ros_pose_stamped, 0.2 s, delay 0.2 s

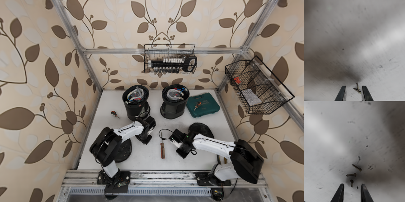R 149 -135 24, 1 0 -100, 72 -69 1, 21. L 229 128 26, 1 1 -100, -59 -81 -1, 20. Camera -97 55 909, 61 2 -79, 1 -100 -2
right_pose: {position: {x: 0.1495, y: -0.1354, z: 0.0239}, orientation: {x: 0.921, y: 0.391, z: 0.003, w: 0.003}}
right_gripper: {position: 0.0209}
left_pose: {position: {x: 0.2294, y: 0.1277, z: 0.0263}, orientation: {x: -0.951, y: 0.310, z: -0.002, w: 0.006}}
left_gripper: {position: 0.0204}

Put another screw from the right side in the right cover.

right_pose: {position: {x: 0.1469, y: -0.1332, z: 0.0226}, orientation: {x: 0.922, y: 0.387, z: 0.000, w: -0.001}}
right_gripper: {position: 0.0215}
left_pose: {position: {x: 0.2265, y: 0.1252, z: 0.0230}, orientation: {x: -0.952, y: 0.305, z: 0.003, w: 0.005}}
left_gripper: {position: 0.0207}
